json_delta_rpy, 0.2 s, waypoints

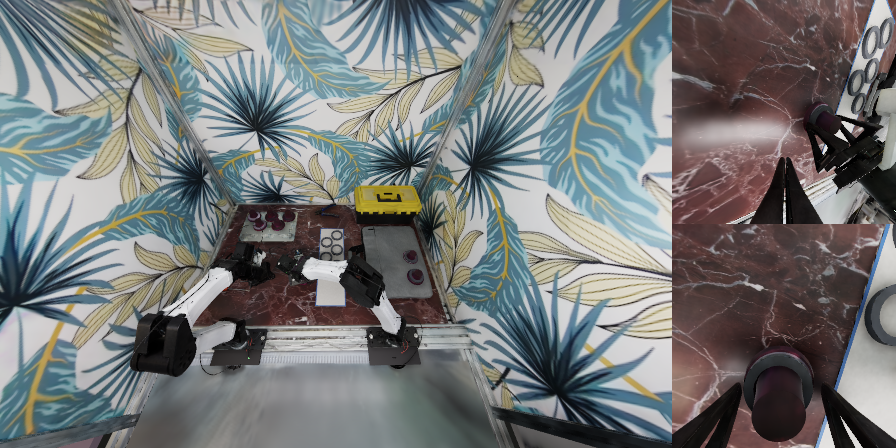R 253 75 25, 35 6 -93, 25 -97 3, 80. L 228 205 83, 23 -45 -86, 21 -84 49, 0. Camera -110 -56 888, 62 -2 -79, -2 -100 2

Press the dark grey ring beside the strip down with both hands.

{"right": {"position": {"x": 0.2, "y": 5.7, "z": 48.2}, "rotation": {"roll": 2.3, "pitch": -1.0, "yaw": 0.0}}, "left": {"position": {"x": 1.1, "y": -0.1, "z": -1.8}, "rotation": {"roll": 0.0, "pitch": -0.1, "yaw": 0.2}}}
